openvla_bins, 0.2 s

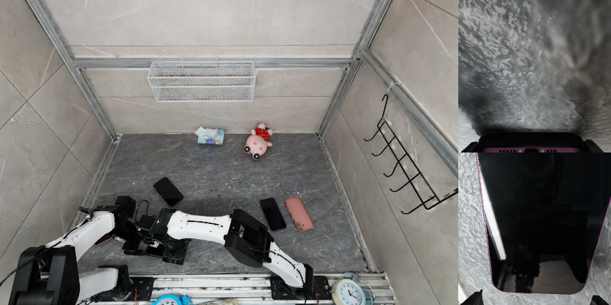R -175 358 802, 3 64 77, 15 -76 63, 72. L -304 352 835, 37 65 67, 17 -75 64, 74. Camera 888, 0 -64 -77

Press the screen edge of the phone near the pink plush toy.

128 128 128 128 128 128 240 128 128 128 128 128 128 175
